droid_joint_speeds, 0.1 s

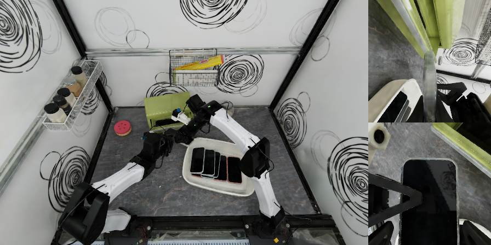R joints 37 130 132 -70 -28 -12, 366 67 190, -1 58 -82, 81 -47 -34, 93. L joints -26 75 38 16 3 -89, 364 112 185, 81 -46 -37, 32 -18 93, 10. Camera -126 64 887, 64 -1 -77, -2 -100 0

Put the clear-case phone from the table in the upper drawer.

[-0.02, -0.03, 0.04, -0.08, -0.01, -0.03, 0.00, 0.00, 0.00, 0.01, -0.01, 0.00, 0.00, 1.00]
